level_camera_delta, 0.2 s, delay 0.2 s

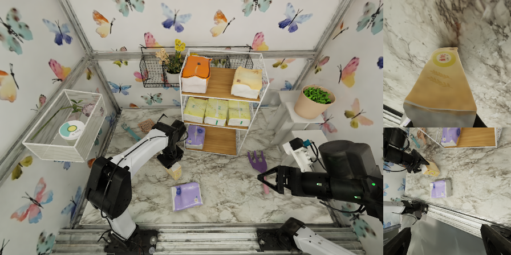R 234 464 177, -57 72 39, 81 57 13, 89. L -94 694 340, 0 100 -1, 71 1 71, 37. Camera 797, 0 78 63, 100 0 0

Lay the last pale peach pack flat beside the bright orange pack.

R500500500500500500500 L519423499519537506482
